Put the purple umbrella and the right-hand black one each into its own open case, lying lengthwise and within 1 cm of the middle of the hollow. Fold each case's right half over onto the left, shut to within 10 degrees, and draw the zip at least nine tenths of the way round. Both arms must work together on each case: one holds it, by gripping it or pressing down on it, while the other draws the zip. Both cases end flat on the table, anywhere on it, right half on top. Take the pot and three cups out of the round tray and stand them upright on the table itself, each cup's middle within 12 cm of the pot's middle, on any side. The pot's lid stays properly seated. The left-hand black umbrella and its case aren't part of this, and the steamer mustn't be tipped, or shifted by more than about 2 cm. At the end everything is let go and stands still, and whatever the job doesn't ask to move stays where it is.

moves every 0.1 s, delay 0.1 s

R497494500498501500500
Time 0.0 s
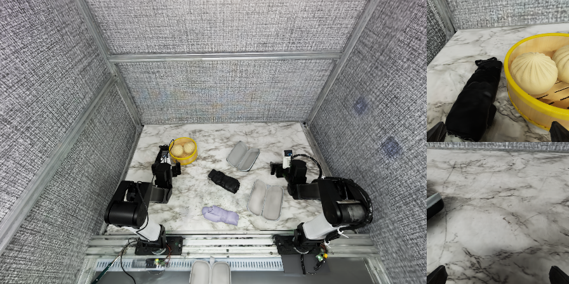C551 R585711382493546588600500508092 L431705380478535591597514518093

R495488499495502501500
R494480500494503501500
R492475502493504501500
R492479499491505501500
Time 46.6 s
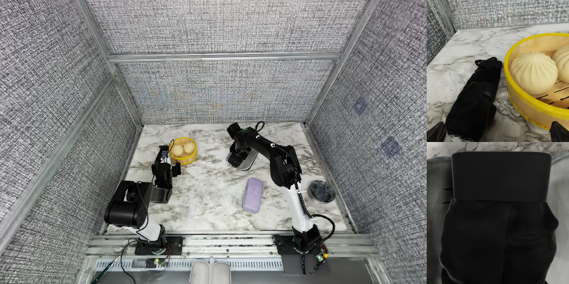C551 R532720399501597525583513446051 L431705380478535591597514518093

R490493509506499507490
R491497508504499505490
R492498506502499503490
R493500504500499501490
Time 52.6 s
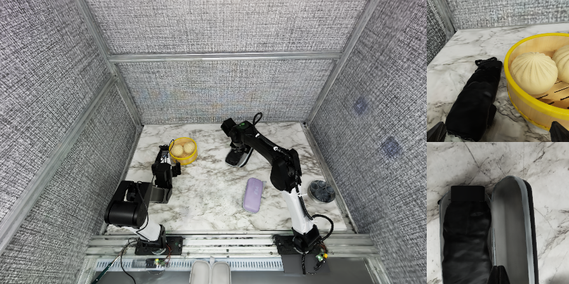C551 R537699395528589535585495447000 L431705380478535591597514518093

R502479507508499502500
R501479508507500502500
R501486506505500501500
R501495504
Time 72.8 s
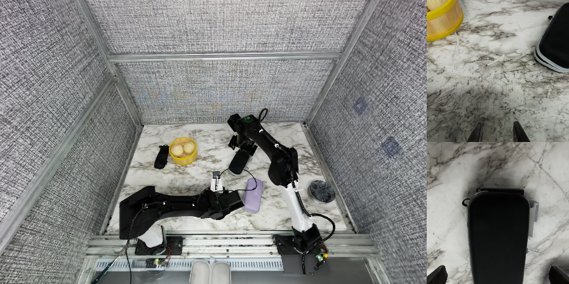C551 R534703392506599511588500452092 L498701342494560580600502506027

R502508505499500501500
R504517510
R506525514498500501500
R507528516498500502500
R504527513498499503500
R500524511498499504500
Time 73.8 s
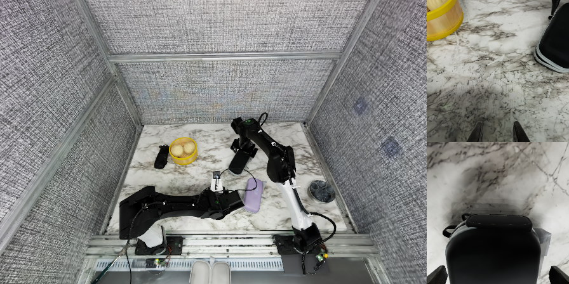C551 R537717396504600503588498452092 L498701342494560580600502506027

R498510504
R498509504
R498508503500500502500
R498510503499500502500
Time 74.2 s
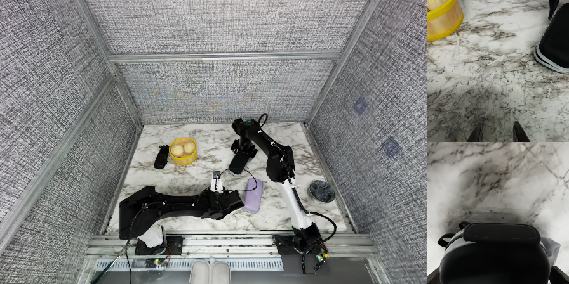C551 R537719397502600502588500452092 L498701342494560580600502506027

R499513502498500502500
R500514501497500502500
R499509502
R498504503
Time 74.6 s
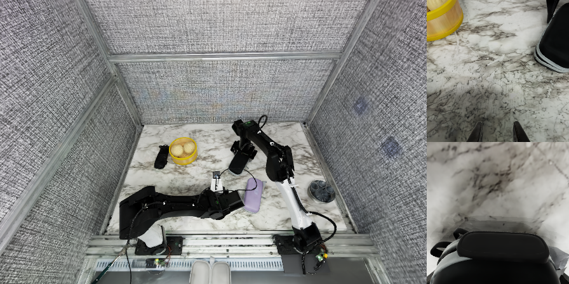C551 R537722397500600499588499452092 L498701342494560580600502506027

R498502503
R499502502
R499501502
R499501501
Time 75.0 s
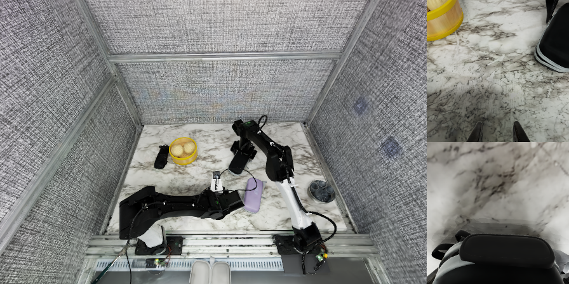C551 R537723397499600499588500452092 L498701342494560580600502506027

R499501501
R500501501
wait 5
R500501500500500500491
R500501500500500500491
R500501500500500500482
R500500499500500500482
R500500499500500499482
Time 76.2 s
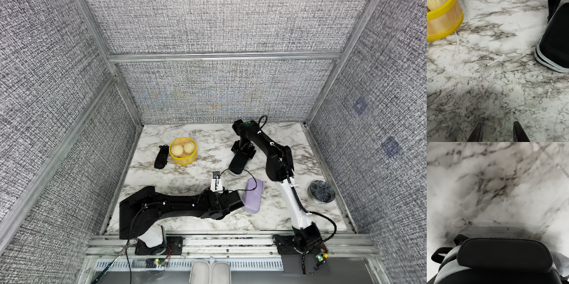C551 R537723398499600499588500452082 L498701342494560580600502506027

R500500499500500499491
R500501499500500499491
R495492494500504499491
R491484488500508499490
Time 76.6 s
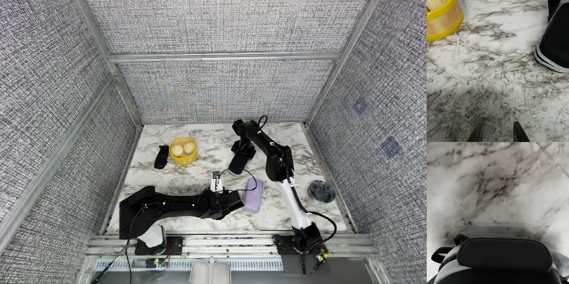C551 R537723398499600499588500452082 L498701342494560580600502506027

R485484480500514500490
R478484472500519500490
R471484465500521500490 L506507501
R467484466502523501490 L513515502
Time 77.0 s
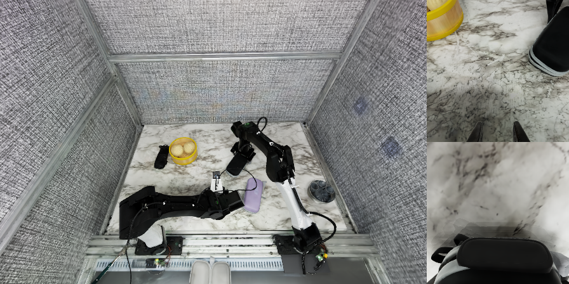C551 R534723391501600497580497440082 L498701342494560580600502506027

R468484468503524501490 L519522503
R471483472503525502490 L522526504
R479483482504520502490 L519517504
R481485484504518502490 L521511504501499496500
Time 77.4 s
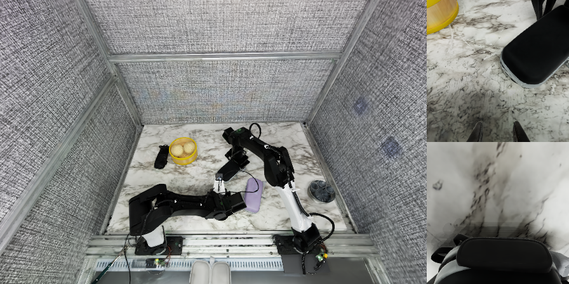C551 R526723382502600496566496425082 L501709342492561579600505506027

R483485485503517502490 L521508504502499496500
R482486484503515502490 L521511503501500497500
R484487485503512502490 L517510502
R486489487503509502490 L515509502
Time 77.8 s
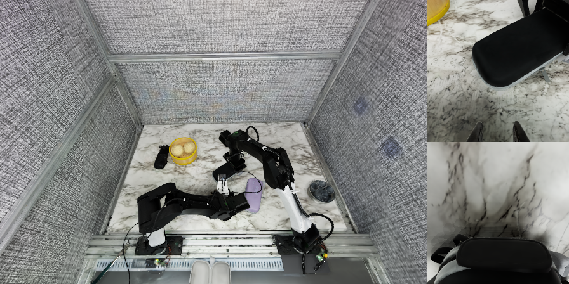C551 R522723378502600497555497417082 L504712343493560579600503506027

R489492489502508502490 L515508502
R490494491502506502490 L515509502
R491496491502505502490 L515509501
R490498491501505502490 L514509501
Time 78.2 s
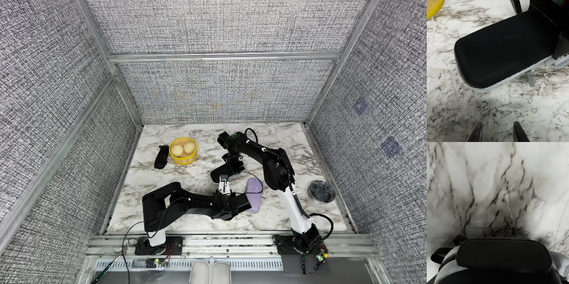C551 R521723377501600498550498413082 L506714344493560579600503506027

R489500490501504501490 L514509501
R489500490501503501490 L512507501
R490500491 L510505500
R491499492 L509503500
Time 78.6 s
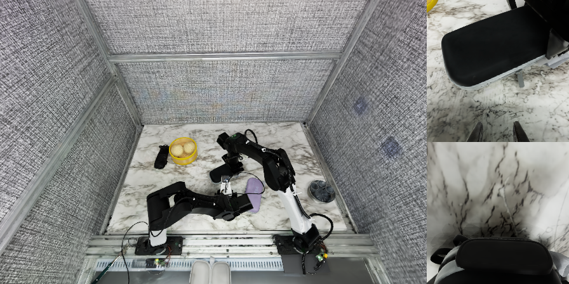C551 R520723376500600499546499411082 L508715344493560580600503506027

R492499492 L508503500
R493499492 L507503500
R493499492 L507503500
R494499493 L505502500
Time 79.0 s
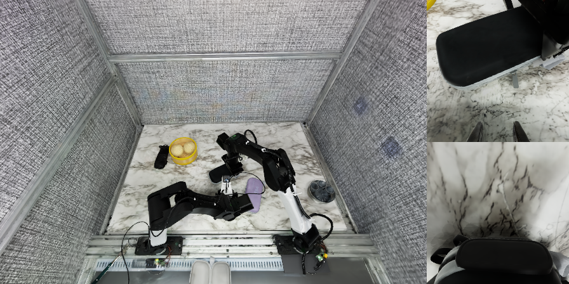C551 R519723375500600500546500411082 L509716344494560580600502506027

R496500494 L503501500
R499499497
R502499498
R502499499
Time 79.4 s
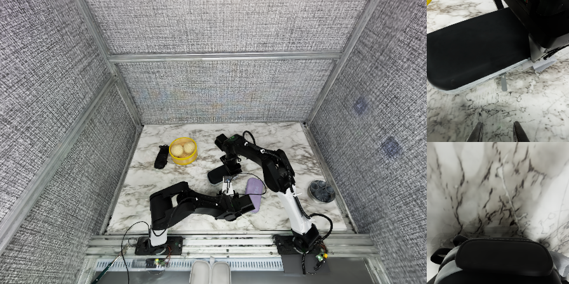C551 R517723374499600500546501411082 L510716344494560580600502506027

R502500499
R502500499
R502500499
R502500499
R502499499
R502500499
R502500499
R502499499
R502500499 L502502508501497500500
L505503516500496500500
L504503515500496500500
L500504516500496501500
L497506515500497501500
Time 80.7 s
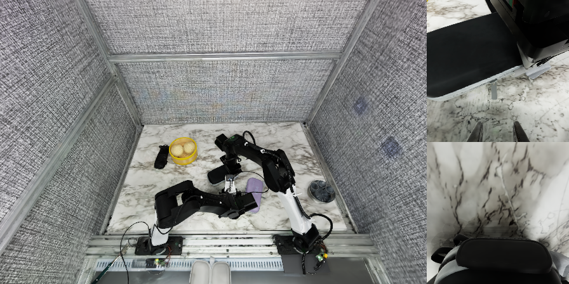C551 R517723374499600500546501411082 L513717348492559580600501509027

L497506514500497501500
L496506513
L497505512
L498504511
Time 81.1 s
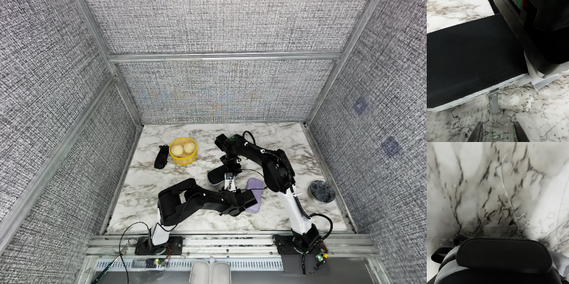C551 R517723374499600500546501411082 L512719351490559580599501512027

L498505510
L497506510
L497507510
L497506509
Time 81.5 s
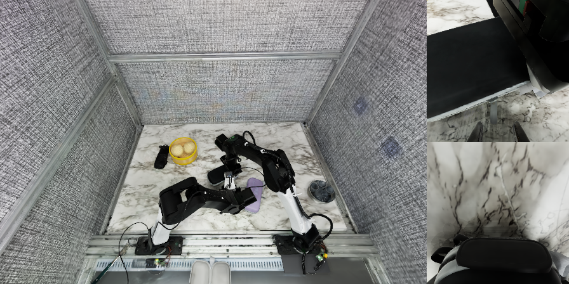C551 R517723374499600500546501411082 L512720353490559580599500512027

L497506506
L497505503
L497504502
L497504501
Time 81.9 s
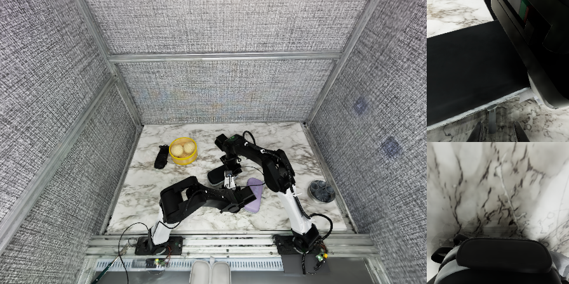C551 R517723374499600500546500411082 L513720355490558581599500512027

L496504501498501501491
L497504501498501501491
L497504500498501501485
L498504498498501501487
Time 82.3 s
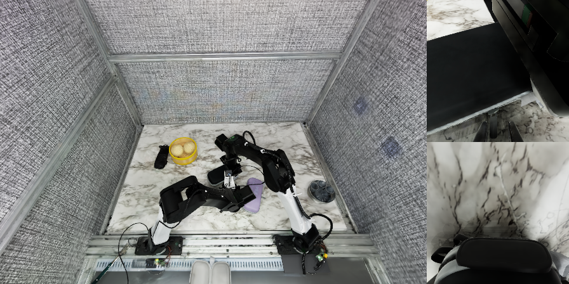C551 R517723374499600500546500411082 L512721355490558581599501512012

L499503498498501500490
L500502498
L500502498
L500502498
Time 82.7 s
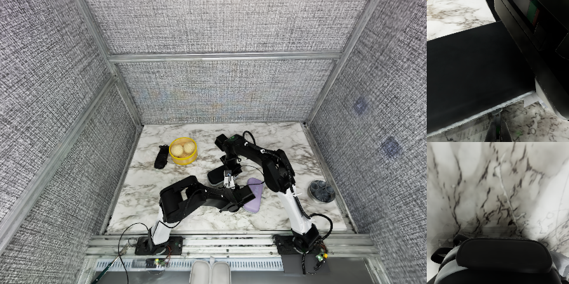C551 R517723374499600500546500411082 L512721355490558580599502512004

L500502498
L500502498
L500502498
hold
L500501498
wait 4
R498493497 L492495491499502501498
R497488494 L484489484500504501498
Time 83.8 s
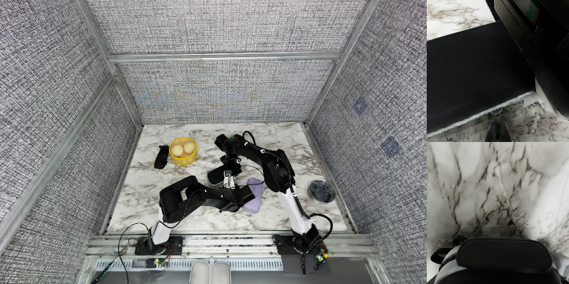C551 R518723374499600499546500411082 L512721355491559580599501511003

R496488492 L476489477501505501498
R494488493 L472491476502505501498
R494488497504498502490 L471492479504505502498
R495488499505498503490 L471492481505506502498
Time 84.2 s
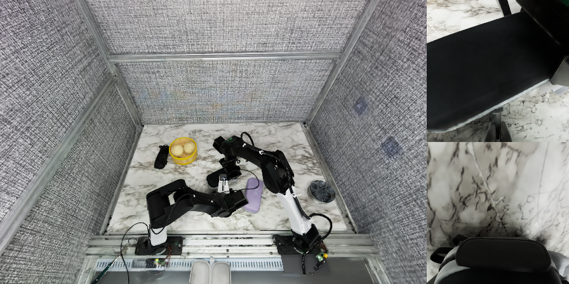C551 R516723368502600495547495412082 L505720346499563578600499502004

R497489505505496503490 L477492486506510503498
R496489509505493503490 L483492492506514503498
R496489511505489503490 L489492497506518503498
R496488512505487504490 L492491499506521503498
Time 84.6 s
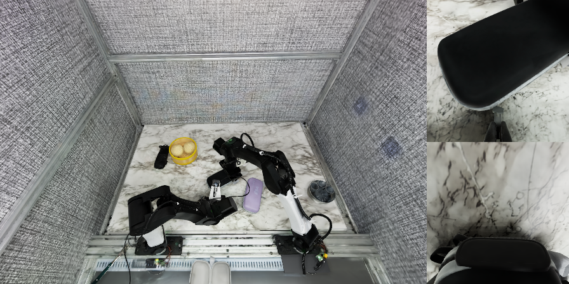C551 R517723367502600495550494414082 L498720339511563577599498488004

R496488513505485504490 L493491502506524503498
R496489514505484504490 L494492504506525503497
R496489515506484504490 L496492507506525503497
R495489515506485504490 L499492508506524502498
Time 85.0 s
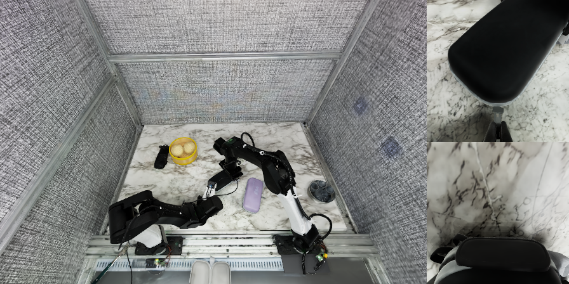C551 R518723367503600494560494420082 L494720338529562572594497465004

R495489515506485504490 L501492509506523502498
R494489515506486504490 L502492508506522502498
R493489515506487504490 L502492508506521502498
R493489515506488505490 L502492508506520502498
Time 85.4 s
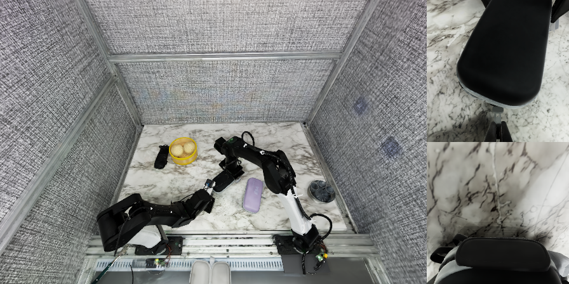C551 R519722367503600494569493427082 L493720340544562564584496446004

R492489515506488505490 L501493508506520502498
R491489515506488505490 L501493507506519502498
R491489515507489505490 L500493507506519501498
R490489515507489505490 L499493507506519501498
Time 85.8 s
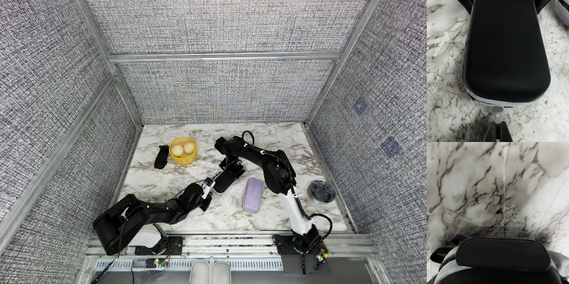C551 R519722367503600493575493434082 L492719340557562554572495431004

R489489516507489505490 L497493509506519501498
R489489517507489505490 L497493510506519501498
R490489518507489505490 L498493513506519501498
R491489519507489505490 L499494515506519501498
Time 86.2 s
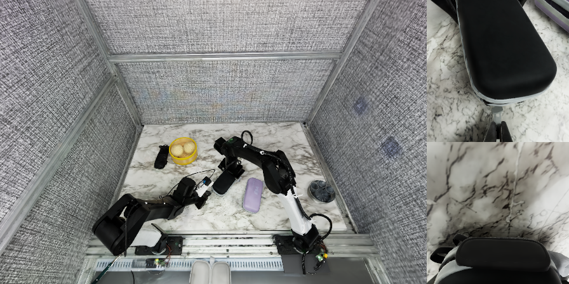C551 R518722367503600493580494441082 L490719341566561543557495418004

R491490520507488505490 L500494518505521500498
R490490520507486505490 L500495520505523500498
R490491520506485505490 L502495522505524500498
R489492519506485505490 L504496521505524500498
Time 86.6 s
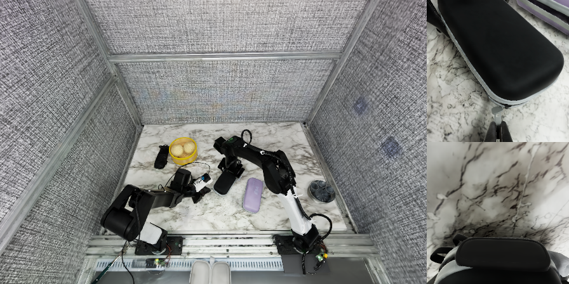C551 R518721368503600495585495448082 L490719346576560527537495407004

R490494517505485504490 L507497520504522501498
R490495515505485505490 L508498520504521501498
R491496514505486505490 L510499521503518501498
R491498513505488505490 L509501521503515501498
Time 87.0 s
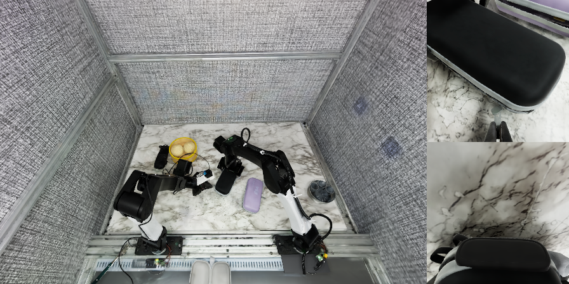C551 R518721368503600495591495458082 L493718351580559508514495401004

R490499512505490505490 L507502520503512501498
R490500512505492505490 L505503517503509501498
R490501512505493505490 L504504516503507501498
R489501512505494505490 L503504516503505502498
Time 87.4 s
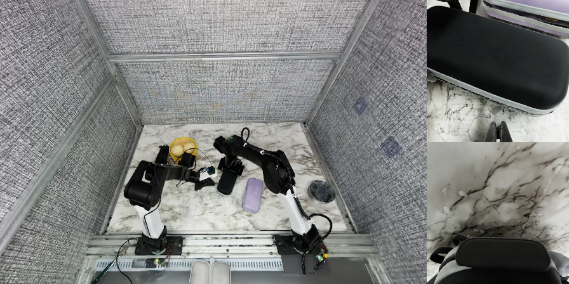C551 R519721368504600495593495464082 L496719353581558498501495400004

R489501512505494505490 L504504517503504502498
R489501512505494505490 L504504517503504502498
R489502512505494505490 L504505517503504502498
R489501512505495505490 L503504515503502502498
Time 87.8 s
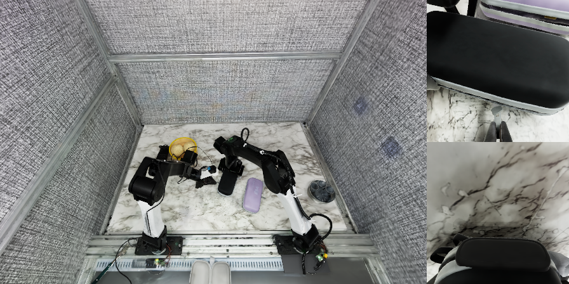C551 R519722368504600495594495466082 L497720355581558493495495400004

R489500512505496505490 L502503513503501502498
R489500512505497505490 L501502511503499502498
R489500511505497505490 L501502511503499502498
R489500511505497505490 L501502511503499502498
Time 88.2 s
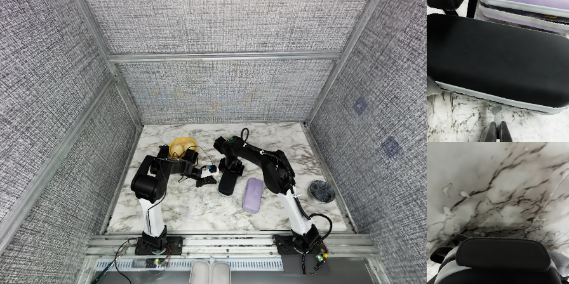C551 R519722368504600495594495468082 L498720356581558492493496400004

R490499511505498505490 L501502511503499502498
R491499510504499504490 L501502510503499501498
R491498509504499504490 L500501508
R492498507503500504490 L500501505
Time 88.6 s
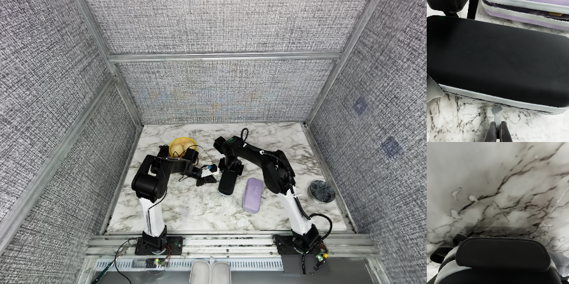C551 R518723370503600497595497470082 L498721358581559493493497400004

R494498506502501503490 L500501503
R495498504501502503490 L500501502
R494498504501501503490 L500501502
R494498504501501502490
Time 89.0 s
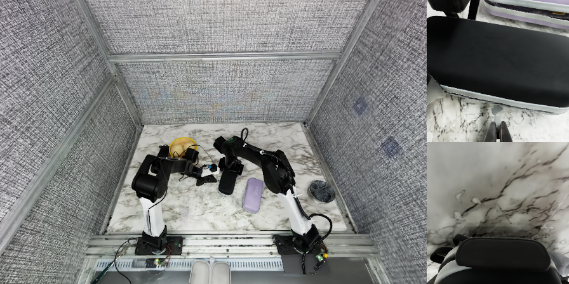C551 R518723370502600498596497471082 L498721358581559494494498400004

R494498503
R495498503
R496498503
R496498502
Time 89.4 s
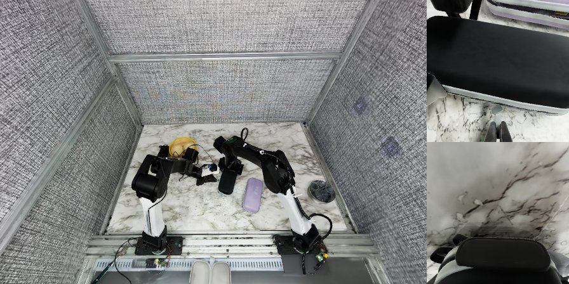C551 R518723370502600498596497471082 L498721359581559495494498400004

R496498502
R497499501
R497499501 L500501498
R497499501 L500501498
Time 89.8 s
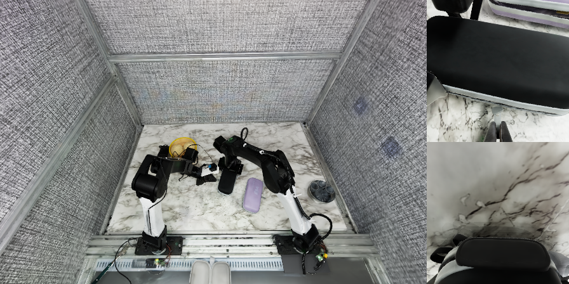C551 R517723371502600498595498470082 L497720359581559495495499400004

R497499501 L500501498
R498499500 L500501498
R498499500 L500501498
R498499500 L500501497
L500501498
R498499500 L500501498
L500501498
L500501498
L500501498
L500501498
L500501498499500501520
L500501498499500501520
L500500498499500500515
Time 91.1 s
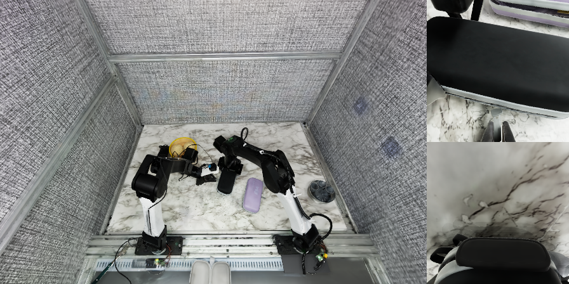C551 R514722372496600499595503469082 L497722359580560494495497400022

R510501497500500495490 L500496500
R511501496500500495490 L501495501
R511501496500499495490 L501495501
R511501496500499495514 L501495501
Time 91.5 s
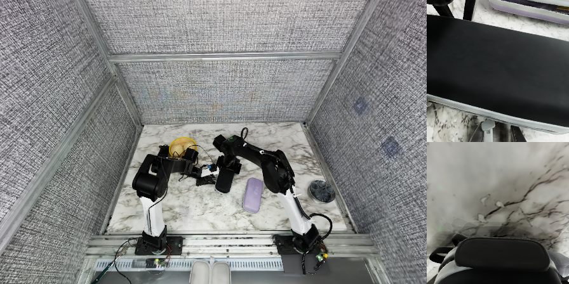C551 R514722372496600499595504469082 L497722359580560494495497400022

R510501496499500495512 L501495501
R509500497500500496509 L501496501
R510501496499499496500 L501495501
R509502496499499496500 L501496501
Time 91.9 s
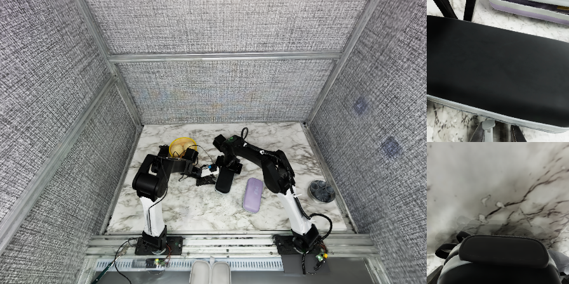C551 R515722372496600500595504469092 L497722359580560494495497400022

R507502497499499496500 L501496501
R506489502500499498500 L498494501
R507475507 L495492501
R505462512501499500500 L492491501501500500500
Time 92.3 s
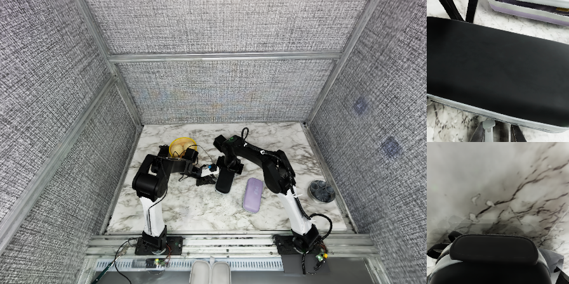C551 R516720371499600499595501469092 L497721359580559494495497400022

R504453516502499502500 L490493500
R511460509503499500500 L491495501
R518470499502499498500 L493497502
R523481487503498496500 L495498503
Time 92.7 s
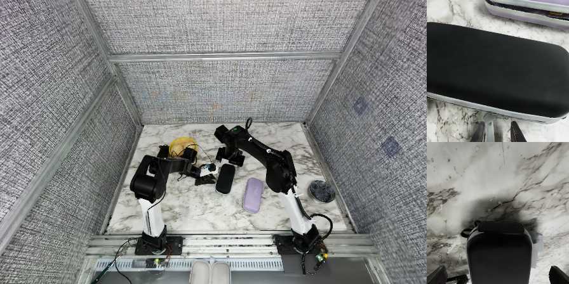C551 R518706376497600504595504469092 L496719358580559494494497400022

R524485483505498496500 L496498504
R525488481508498496500 L497497504
R522488484511498497500 L497497504
R520489483514498497500 L497497505
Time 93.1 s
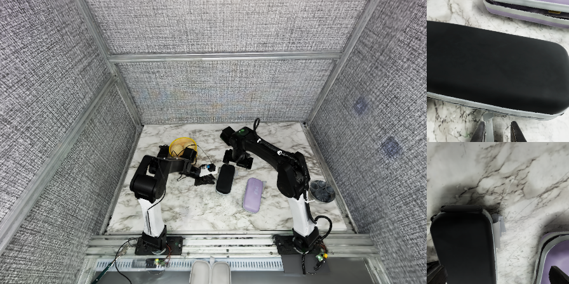C551 R529702367504600507595498469092 L495719358580559493494497400022

R517488481516497497500 L498498504
R502491476519497497500 L499498503
R489494474521498497500
R482498479519500498500
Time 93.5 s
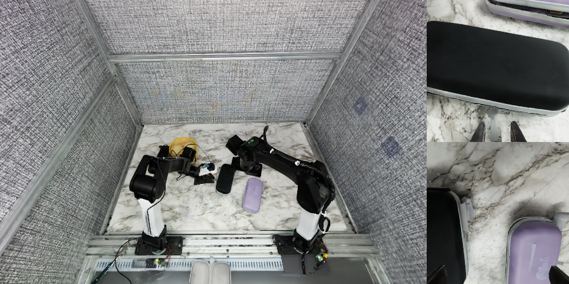C551 R534698355509597521596497474092 L495719359580559494494497400022

R476501482519502498500
R475502483519504499500
R473501479519505498500
R468503477518504499500
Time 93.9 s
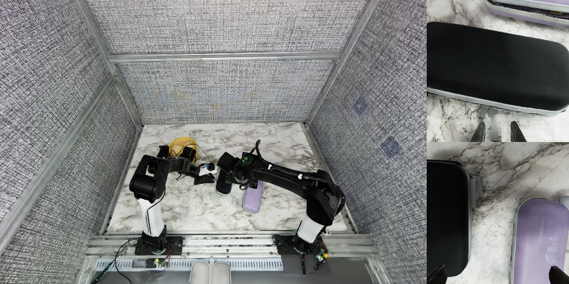C551 R527699344513592536597496477092 L495719359580559494494498400022

R466505481518505499500
R469509484516506499500
R477511492512506499500
R478511500508505500500
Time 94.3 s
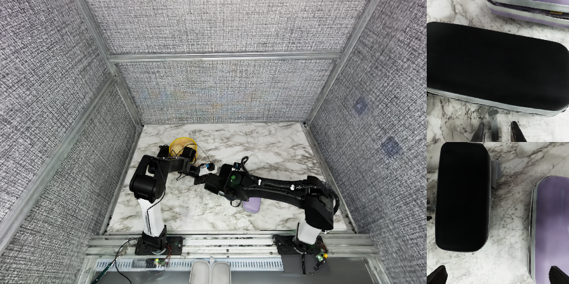C551 R518701335514586549597497476092 L495719359580559494494498400022

R477509506506505501500
R476510506504504501500
R478513504503502500500
R481512502
